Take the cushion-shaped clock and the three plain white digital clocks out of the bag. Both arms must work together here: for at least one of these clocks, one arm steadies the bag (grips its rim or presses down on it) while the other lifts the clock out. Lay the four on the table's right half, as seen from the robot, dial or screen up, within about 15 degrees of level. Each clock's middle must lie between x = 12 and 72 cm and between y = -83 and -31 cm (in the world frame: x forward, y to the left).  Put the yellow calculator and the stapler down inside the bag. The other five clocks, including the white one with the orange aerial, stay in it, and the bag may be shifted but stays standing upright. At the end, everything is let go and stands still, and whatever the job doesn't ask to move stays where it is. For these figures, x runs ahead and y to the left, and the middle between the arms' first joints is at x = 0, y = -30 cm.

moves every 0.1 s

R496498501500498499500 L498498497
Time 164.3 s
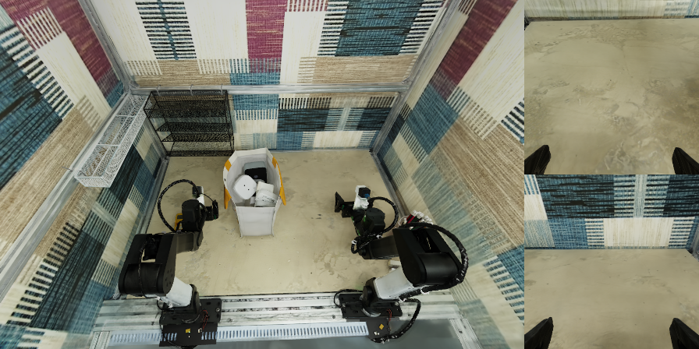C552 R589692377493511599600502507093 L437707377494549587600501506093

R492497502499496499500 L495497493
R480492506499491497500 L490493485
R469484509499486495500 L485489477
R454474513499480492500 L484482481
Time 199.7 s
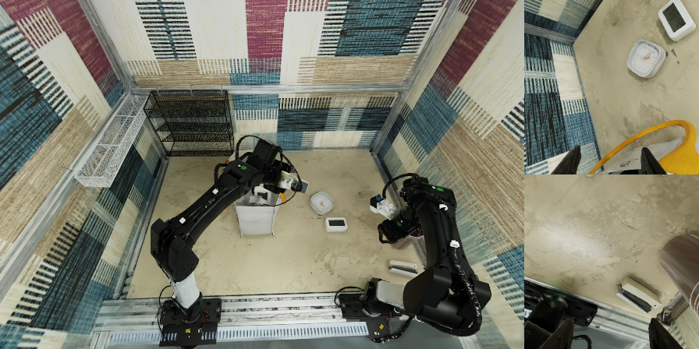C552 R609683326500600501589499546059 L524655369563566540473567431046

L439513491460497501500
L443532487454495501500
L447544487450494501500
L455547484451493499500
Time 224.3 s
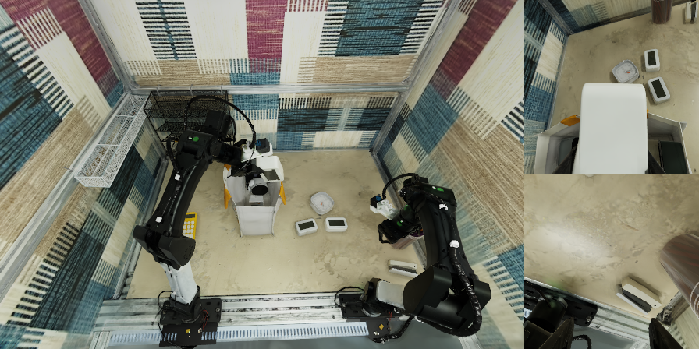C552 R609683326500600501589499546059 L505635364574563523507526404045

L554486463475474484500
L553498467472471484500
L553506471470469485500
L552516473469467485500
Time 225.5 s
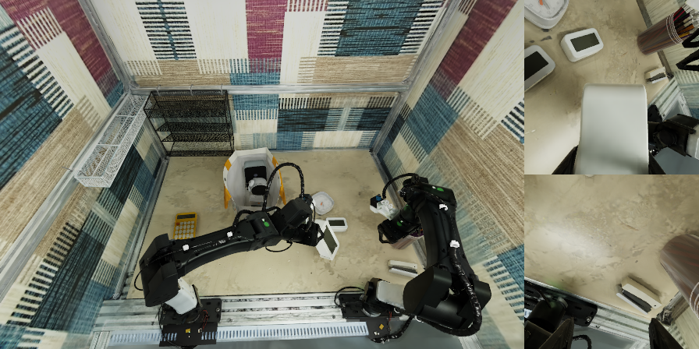C552 R609683326500600501589499546059 L547677323570568520570438464045

L524525491470453469500
L522525499472455467500
L521529504473458468500
L520530511481467473500
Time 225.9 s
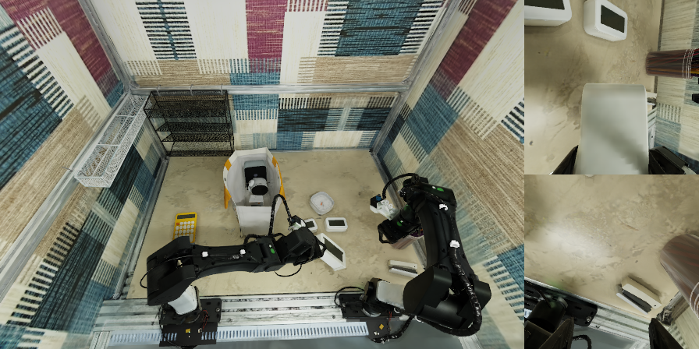C552 R609683326500600501589499546059 L551693318573563528562423511045

L519527514488476478500
L518517515496484482500
L517510513500490485500
L512504510503493488500
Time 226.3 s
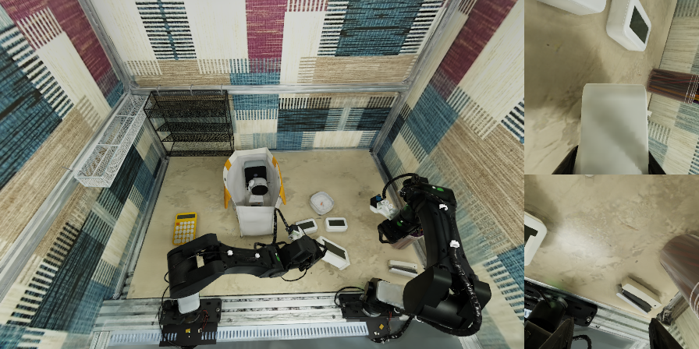C552 R609683326500600501589499546059 L556703321575557533551418526045

L505506507503495492500
L500503505503495495523
L498502504502496497523
L497501504502496498515
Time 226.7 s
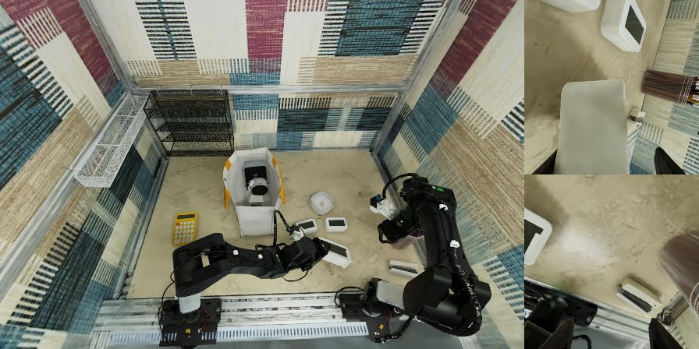C552 R609683326500600501589499546059 L558704321577553534547416526066

L497502503502496499500
L496503503502496499500
L496503503502496499500
L494507501502497500500
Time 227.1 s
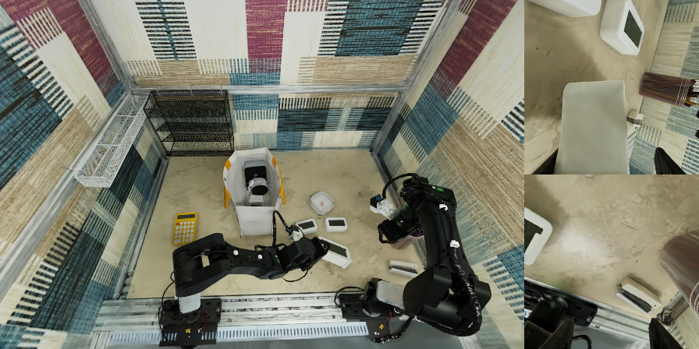C552 R609683326500600501589499546059 L557704322577552536545415526066

L493510498
L491513495
L490515494
L489515493
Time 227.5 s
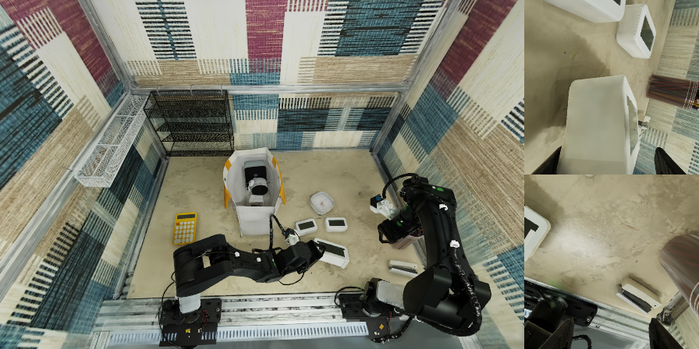C552 R609683326500600501589499546059 L554708321576553537546415526066

L489515493
L486508491
L483503489
L482488488
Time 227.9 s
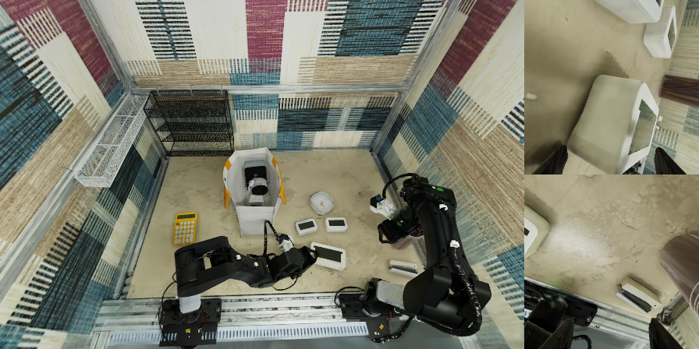C552 R609683326500600501589499546059 L548715318575555537548416527066

L482472489501500496500
L482459490501500496500
L480459489
L481473490
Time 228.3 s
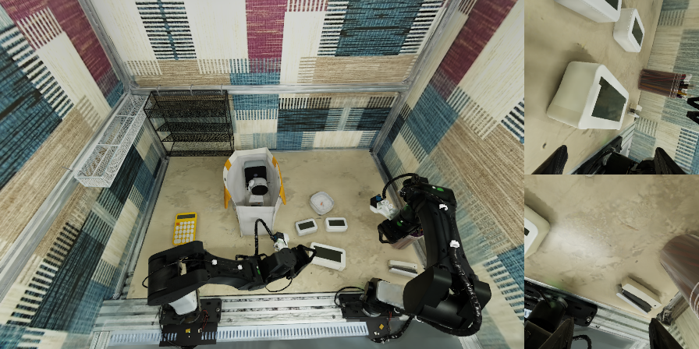C552 R609683326500600501589499546059 L544701315579547538540412525066

L482488490499500505500
L486503493498500507500
L488509495498500507500
L491508496498500506500
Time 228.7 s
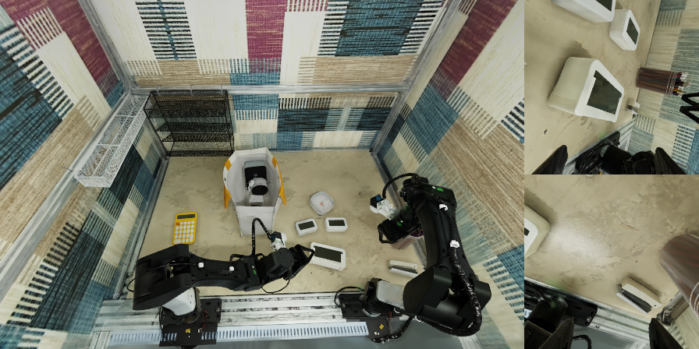C552 R609683326500600501589499546059 L542699314578549538542413525066

L493505497499500504500
L494503497499500503500
L495501497
L496501498
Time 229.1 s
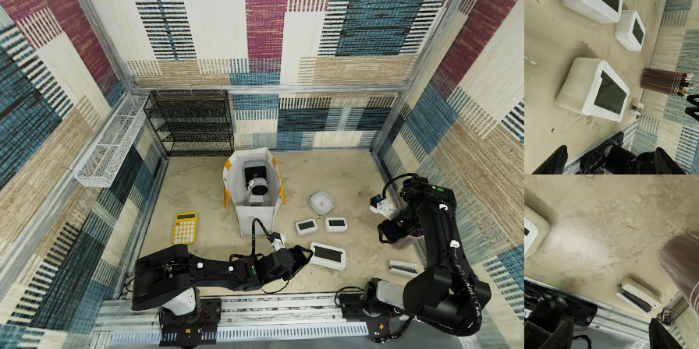C552 R609683326500600501589499546059 L541699314577551538544414526066

L497500498
L498501499
hold
hold
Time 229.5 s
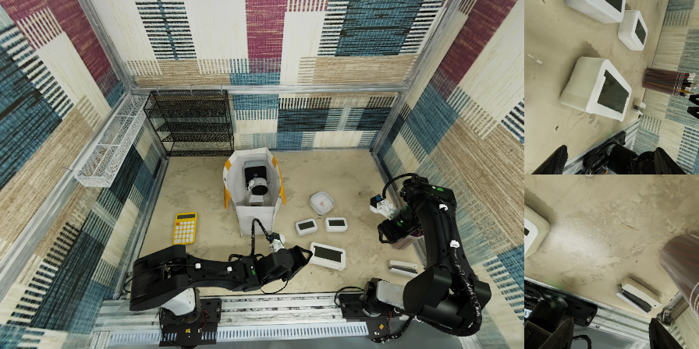C552 R609683326500600501589499546059 L540700313576552538545415526066

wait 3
L498495503502500500500
L495491505504500501500
L486479512510501503500
L479471518515501505500
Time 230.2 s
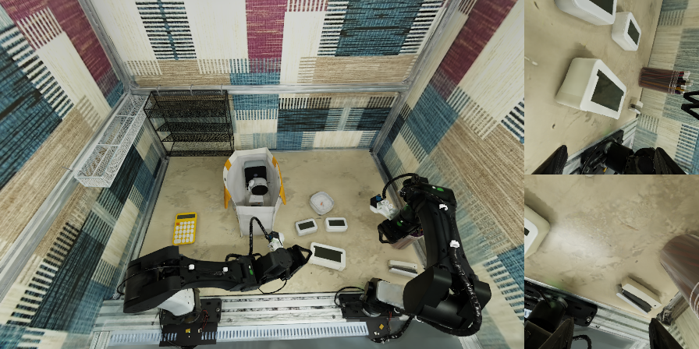C552 R609683326500600501589499546059 L538695314577550539545414522066

L469457526522502508500
L461450533527501512500
L454446536531501516500
L453442536533501518500
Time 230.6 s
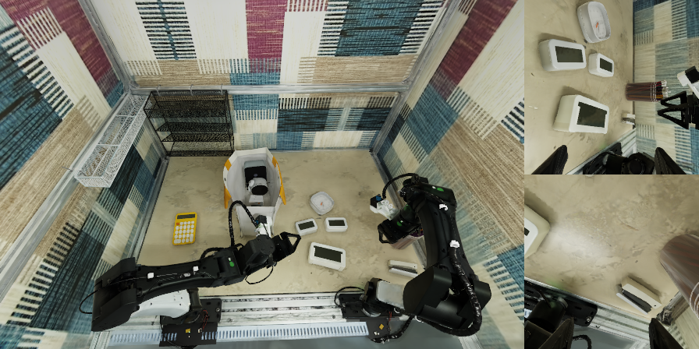C552 R609683326500600501589499546059 L526678323574543551550413501066

R500500499500503498500 L449442536532500520500
R500500498501507497500 L445446534531498523500
R503500494503517494500 L438453533529495526508
R505500491506525491500 L434459531526494529508
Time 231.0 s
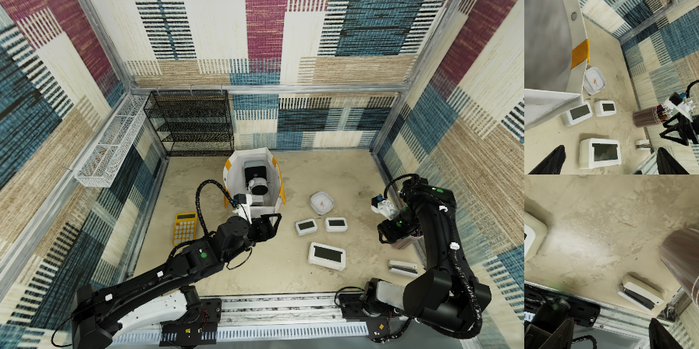C552 R609684325503600502592497538059 L507659335564536568564426479072

R511500489510540487500 L427471530522491533510
R516500489514551485500 L424479529518489536506
R523500490518562484500 L422495526510488539508
R528500491522568484500 L421506524503487541506
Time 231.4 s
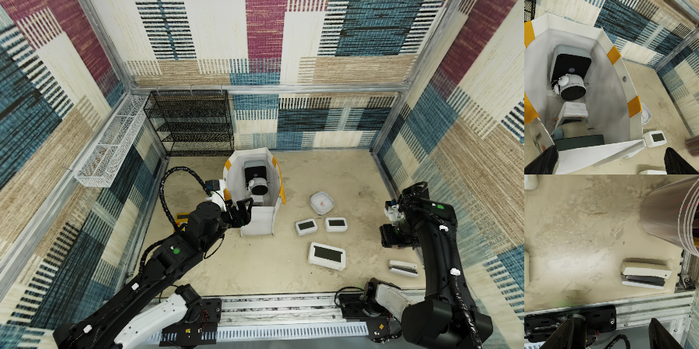C552 R612684319518598509598483491059 L482653345539540583586453482082

R531501492525571485500 L423522521494487540508
R533501492528573486500 L426533518488488539506
R533506491530574487496 L431545515481490535506
R533510489530574487500 L434552513476491531500
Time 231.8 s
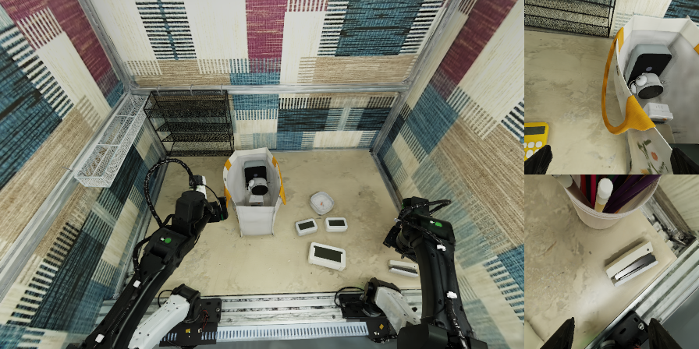C552 R617687314536592512568483429057 L456664351506559581599486503091

R531519486528571487500 L438556509472493526500
R530525485526569487500 L441557505470495521500
R526528486522560487500 L446557501470497516500
R524526488519552487500 L449557499470498512500
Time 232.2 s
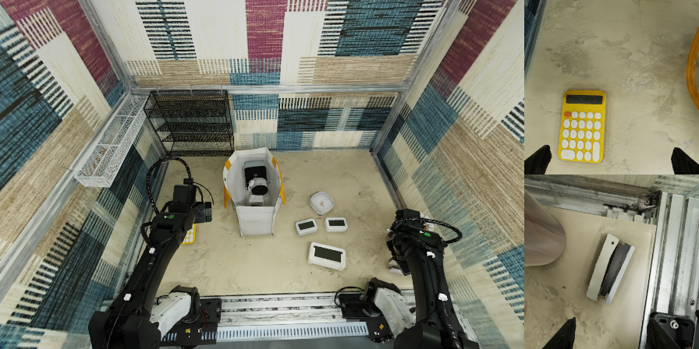C552 R622698308547588501512494401056 L435684352482581556598511515092

R520517493515539487500 L458549498474500507500
R517509496512529488500 L464543498477501504500
R514502500509518490500 L476528500484503502500
R511498501506511492500 L484518502490503500500
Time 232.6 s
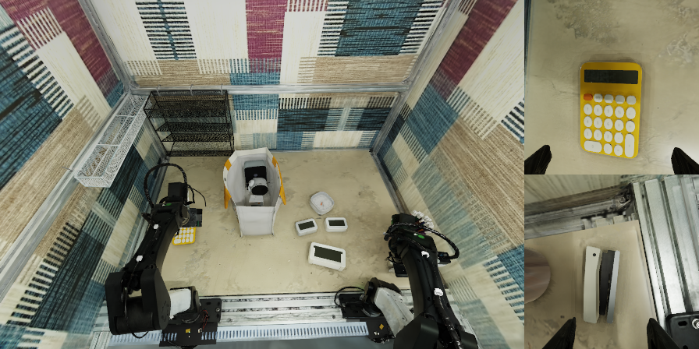C552 R624702306552586496487504401056 L424698350476590535597520515092

R509497501504506493500 L492506504495503499500
R509497500502504494500 L496500505499503499500
R508497499501503494500 L498497506
R508498498500503494500 L499497506
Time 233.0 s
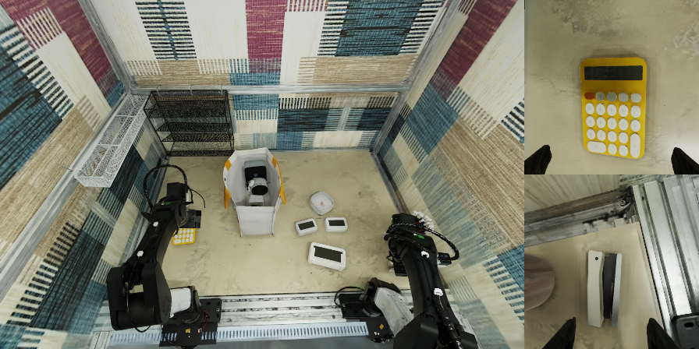C552 R625702307554584497483507402056 L422700350476592532597521511092

R506498498500502495500 L499497506
R504498499500501497500 L498497506
R502498500 L498497506
L499498504
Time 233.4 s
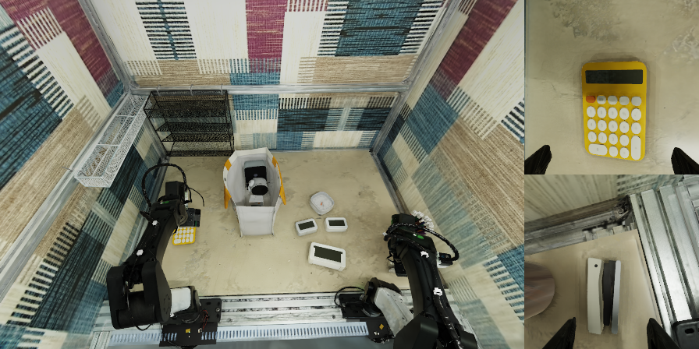C552 R627701306556582496481508402056 L422700351477592533597520511092

hold
hold
hold
hold
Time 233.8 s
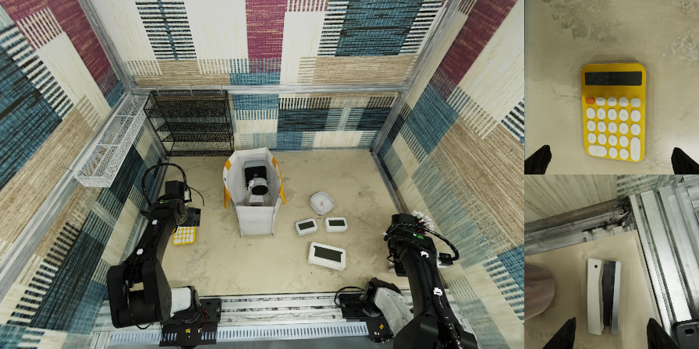C552 R627701306557582496481507402056 L422700351478592533597520510092

hold
L499506500
L498512501
L496525502499499500500
L494538501
L495542500
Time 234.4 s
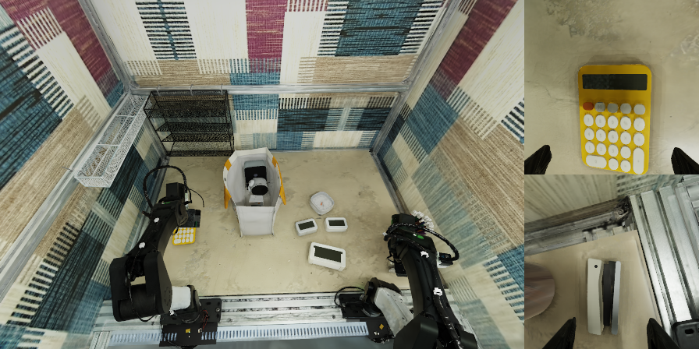C552 R627701306557582496481507402056 L421704352477592532597520511092

L496537501
L497527505
L497524506504500500500
R501504501 L498522504
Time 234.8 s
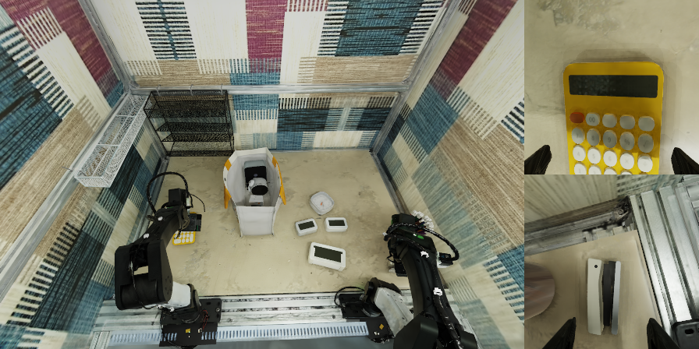C552 R627701306557582496481508402056 L419715353477592531597520511092

R502507501 L499521502
R504516503 L497515500
R505526504 L494510499
R506531506500500500500 L493508497500500498500
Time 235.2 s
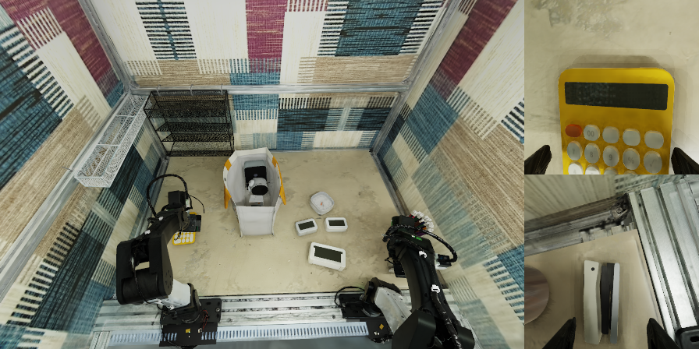C552 R628706306556582494480506402056 L418718354478592533597519512092

R508530509 L495510496500500494500
R508525511 L496511495500501491500
R508521511503499499500 L497511495500501490500
R506518511504499500500 L499511496500502489500
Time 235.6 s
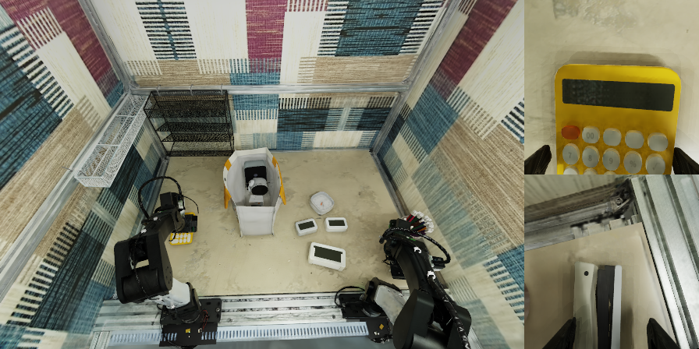C552 R630714307556582492480504402056 L415720353485593533598511514092

R506518510503499500500 L501510497501502489500
R504516508503499500500 L501509498501502490500
R503514507 L502506500501502491500
R501510504 L503504501501502494500
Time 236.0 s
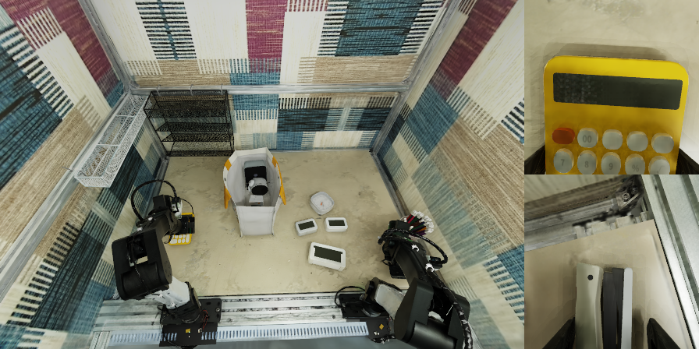C552 R631718309557582493480505402056 L414722352494594533599502514092

R501506504 L503502501501502497500
R499504503 L503501501
R498505501 L503501501
R498505500500499502495 L503501501501501499495
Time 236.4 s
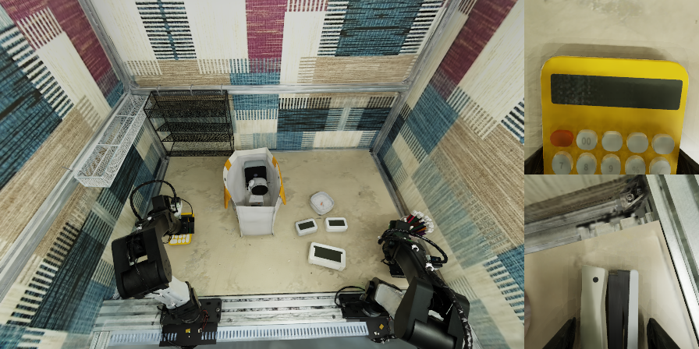C552 R632718309557582494480507402056 L414722352495594533599501513092

R498505500500499502495 L503501501501501499495
R498504500500499501492 L502501500501501499492
R499503500500499501492 L502501500500501499495
R499501500500500500492 L502501500500500499495
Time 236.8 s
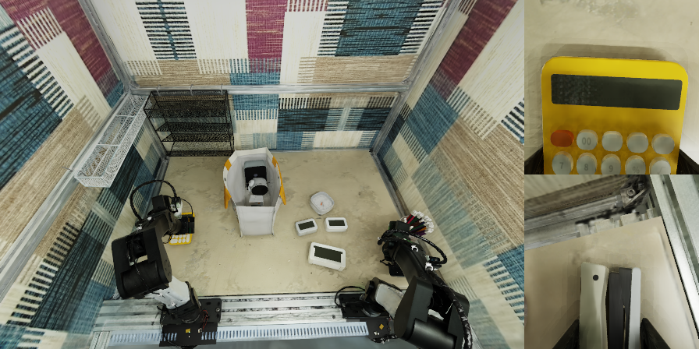C552 R631719310557582495481507402045 L415722353496594534599500512091

R499501500500500500492 L501501499500500499506
R499501499500500500492
R500501498500500500492
R500501498500500500492
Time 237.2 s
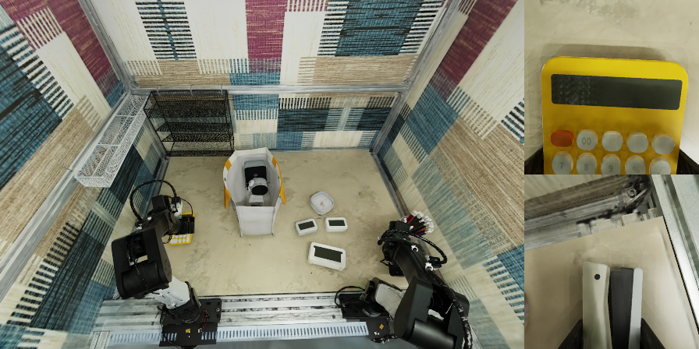C552 R631719310557582495481507402040 L415722353496594534599500512091

R499501499500500500495
R499501499499500501495
R499497499499500501506 L501497499
R499493499 L501492499
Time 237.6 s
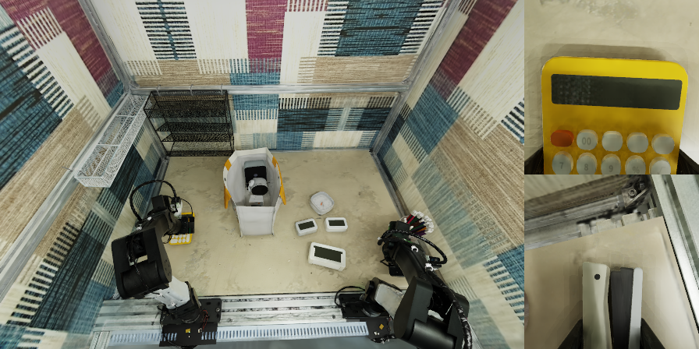C552 R631719310557582495481508402040 L415722353496594534599499512091

R499481498 L502481499
R500470499 L502470499
R500455496 L506455499
R500446493 L509443500
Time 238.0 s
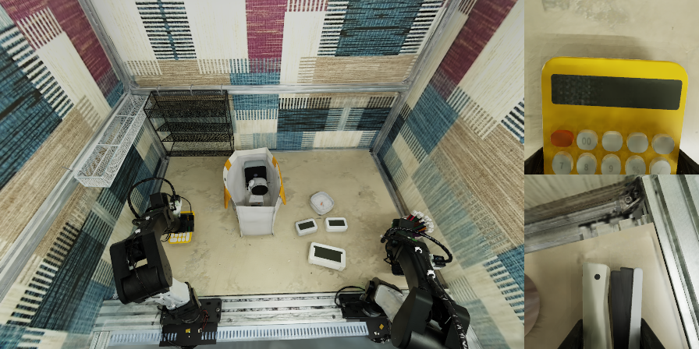C552 R631712309556583496481508402040 L416716352498594534599497512091

R498446486 L513441498
R496449481 L516446494
R496461482496500500500 L513460491497498502500
R496471485496500500500 L508471490496497502500
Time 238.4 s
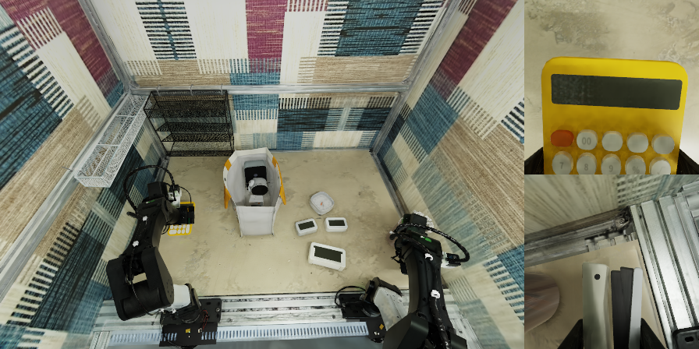C552 R630698305556583496480509402040 L421701353500593536599496510091

R498482490 L502482491497497503500
R500486495 L499486493498497503500
R502488499 L497487496500498504500
R503487501 L497486498501498504500
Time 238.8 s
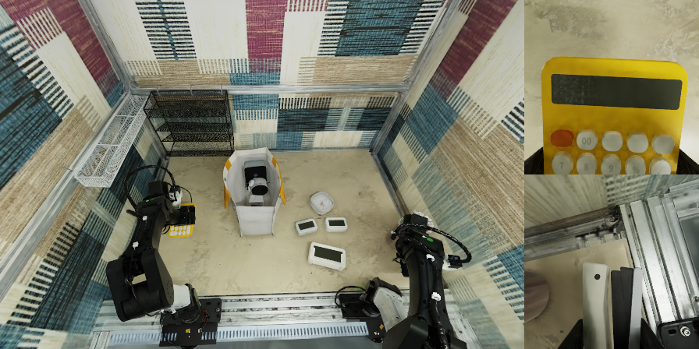C552 R629698303554584493481504402040 L422701351501595532599495511091

R504487503502500498500 L496486500502498505500
R504487503503500497500 L496486501502498505500
R504489503503500498500 L496487501502499504500
R502494501 L497491502
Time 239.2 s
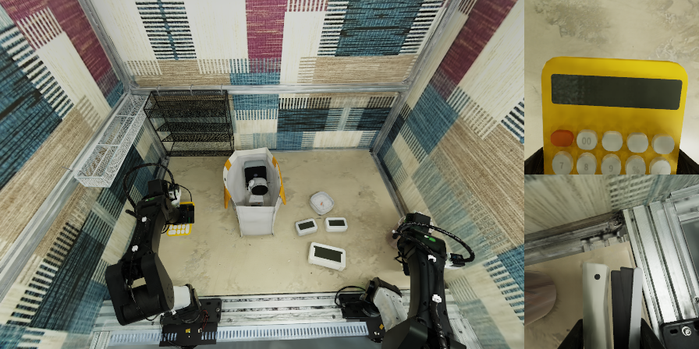C552 R629695304556583495481507402040 L421698352497594534599499513091

R501497500 L498497500
hold
hold
hold
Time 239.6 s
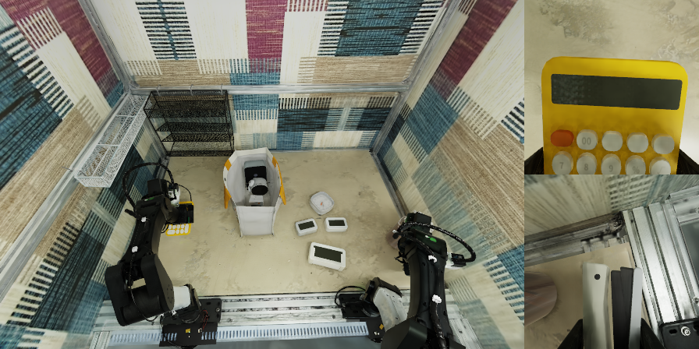C552 R629695303556583495481507402040 L421697351496594534599500513091

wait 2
L503497503
L506493505
L512481511501500498500
L517472515502499497500
L525460520502497496500
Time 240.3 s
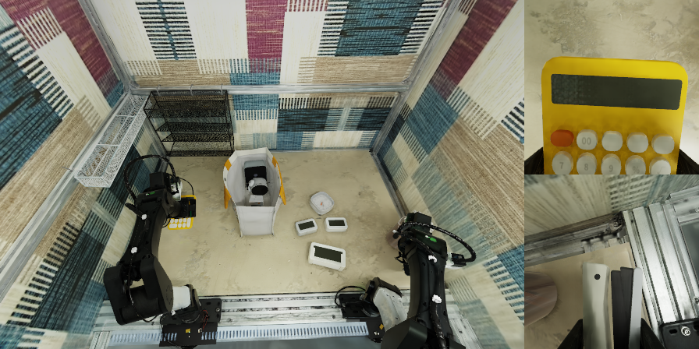C552 R629695303556583495481507402040 L425689356497592538599498511091

L532454521501496494500
L539452521500496493500
L541452520500495493500
L546457520500495492500
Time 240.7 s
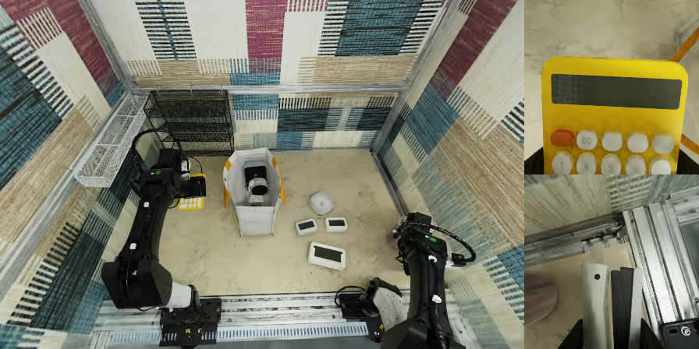C552 R629695303556583495481507402040 L439669366503589545599492510091

L548461521500495492500
L553468522500495493500
L556473524500496494500
L560482523499497495500
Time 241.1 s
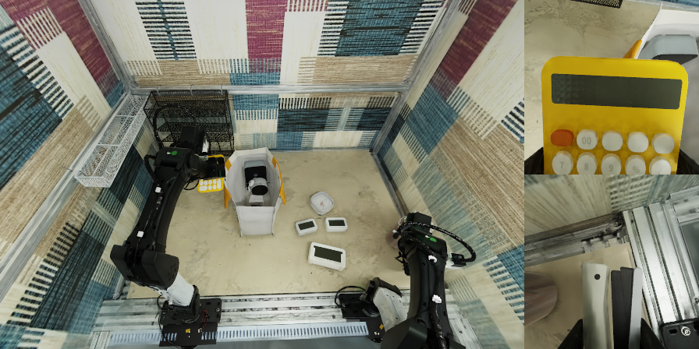C552 R629695303556583495481507402040 L456655373510586550598484508091

L562489524498497496500
L561505521495497500500
L559518518493498503500
L548538513489499508500
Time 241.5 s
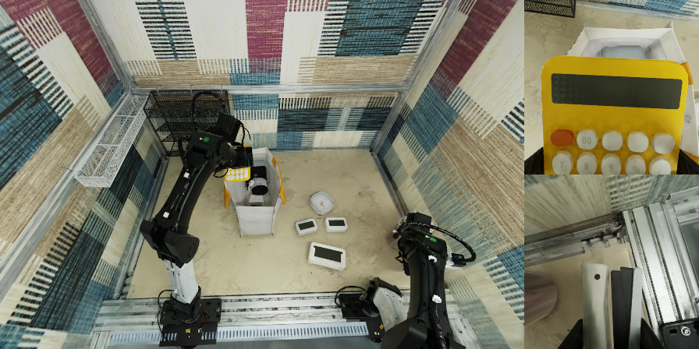C552 R629695303556583495481507402040 L482652381515586549598481504091

L538551509486499512500
L523564507483499515500
L514571505483499517500
L505568502484498515500
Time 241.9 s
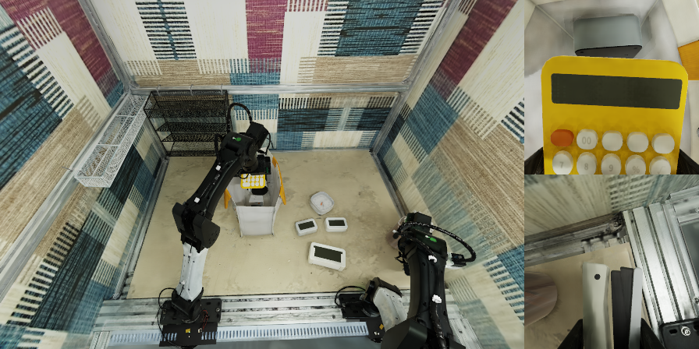C552 R629694303556583495481507402040 L493669384505594534600493504091

L500560501486498512500
L499554500488498510500
L498555499488499509500
L499554499489499509500
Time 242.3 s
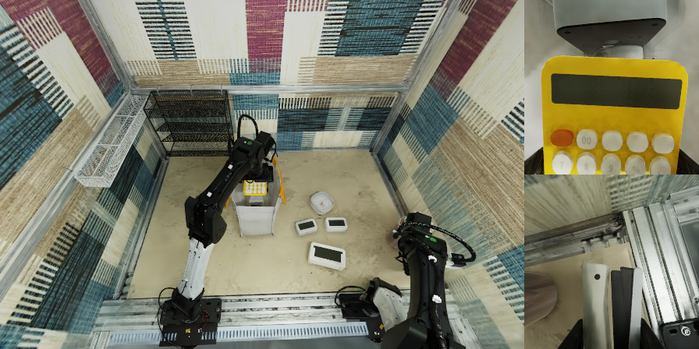C552 R629694303556583495481507402040 L494681384499597525600500505091

L500551500490499508500
L500543501493499506500
L498536500496499505500
L497531499497499504500
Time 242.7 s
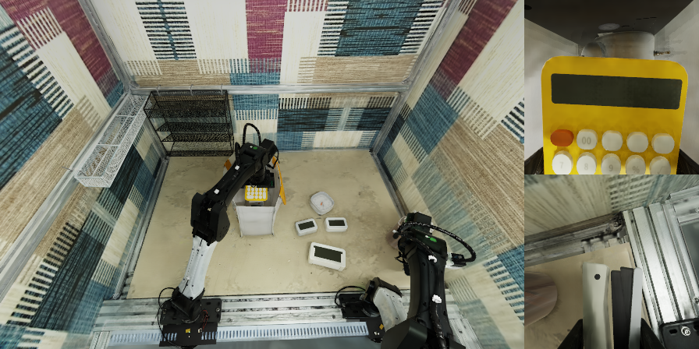C552 R629694303556583495481507402040 L494693383495598517600504505091

L497526500498500503500
R496499501499498502500 L497515501500500502514
R492498501498495504500 L497509501
R479493503496488510500 L497502500
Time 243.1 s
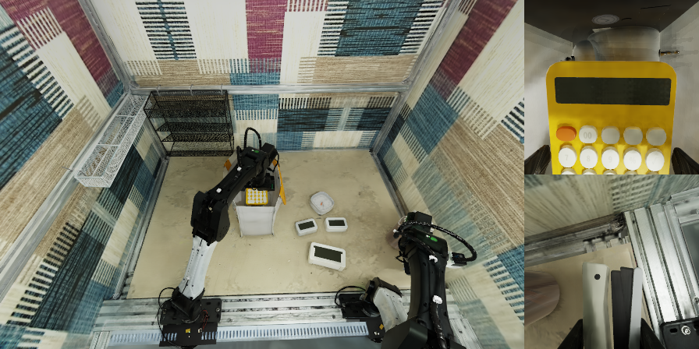C552 R629693304555583496482507402040 L495697384495598517600505506092

R466491503494480516500 L496498498
R449483509491467524500 L495492497
R436478511489456529500 L495488497
R429474521488445530500 L493479495501500502500
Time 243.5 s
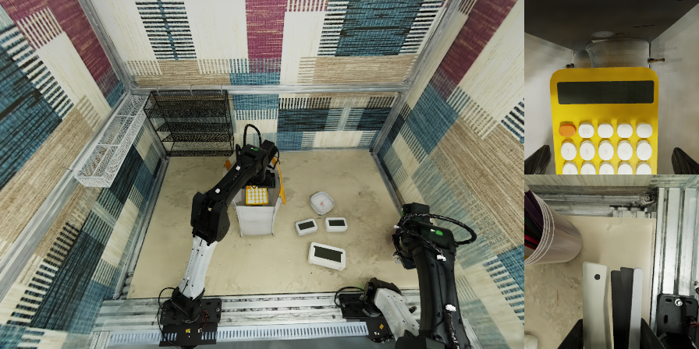C552 R616684311539591511516505401040 L495693385496598521600502506092

R427475526486439529500 L491475492502500502500
R428477534488437524500 L488465488504500501500
R430477539491437520500 L487450488508500499500
R431478543495439516500 L487439488510500497500
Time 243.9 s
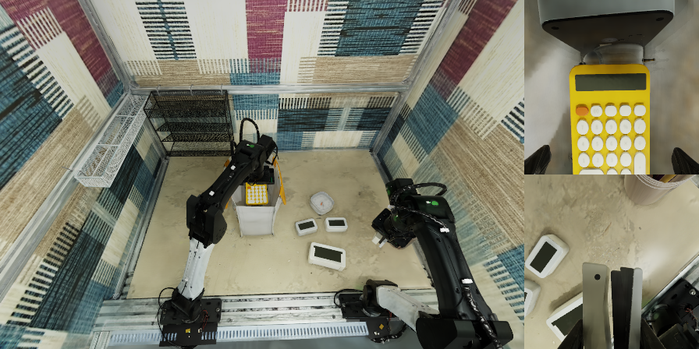C552 R599675323514598517565504424040 L494685384498597525600500506092

R433478546498440514500 L488438489511500497500
R434479547502443511500 L483452487507500499500
R434480549505445509500 L478467482503500502500
R434480549509447507500 L464480472498501505500
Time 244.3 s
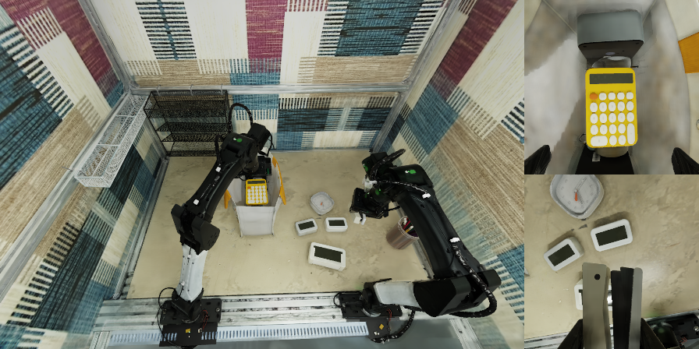C552 R581667340495598520596511473040 L492666381505593537600493505092

R433479552512449506500 L454485463496502506500
R434479552515452505500 L441488454495501507500
R435478552516454505500 L436487451496501506500
R442481545516459505500 L438489450498501505500
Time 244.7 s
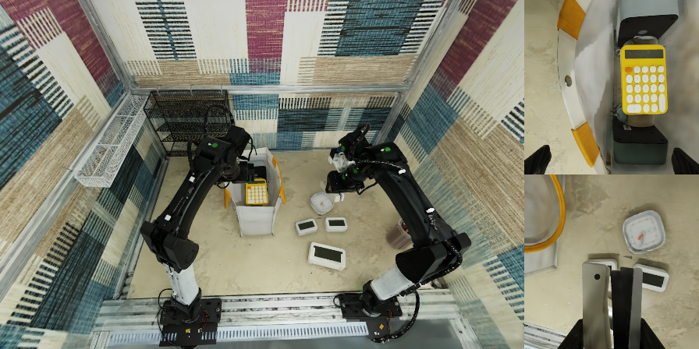C552 R560659360480594528596513526040 L475657366501593536600497506092

R449484538515465504500 L443492451499501504500
R461490525511473504500 L452498458500501504500
R469493517508480504500 L461501465500501503500
R479497509505487504500 L473505477499501503500
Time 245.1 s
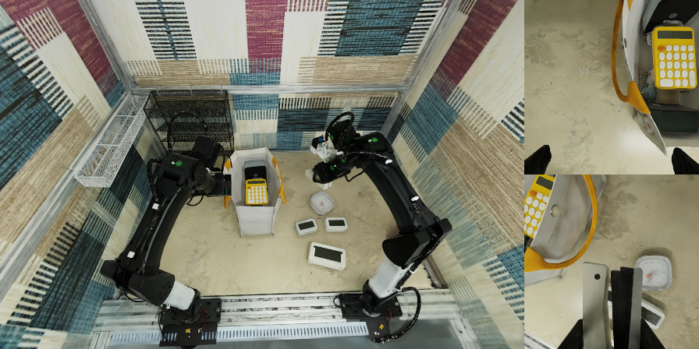C552 R551656368473591532587509548040 L461652353499592540600498507092

R484499505502491504500 L482508486499501503500
R487500502501493504500 L491510494498502502500
R488500502500495505500 L495512498497502502500
R488501501500496505500 L496510501497501502500
